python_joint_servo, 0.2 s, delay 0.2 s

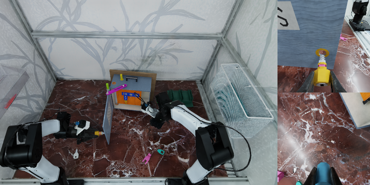R joints 20 92 62 -42 -14 -34, 311 -145 101, 22 33 -92, 83 -56 0, 21. L joints 7 91 38 -35 74 91, 238 167 111, 9 -95 -29, -100 -9 -3, 27. Camera -151 -43 902, 65 -2 -76, -1 -100 2
right.servo_j([0.356, 1.602, 1.075, -0.726, -0.236, -0.593])
right.gripper.move(0.021)
left.servo_j([0.115, 1.596, 0.664, -0.617, 1.283, 1.584])
left.gripper.move(0.027)

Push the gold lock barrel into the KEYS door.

right.servo_j([0.344, 1.710, 1.166, -0.928, -0.091, -0.382])
right.gripper.move(0.000)
left.gripper.move(0.000)
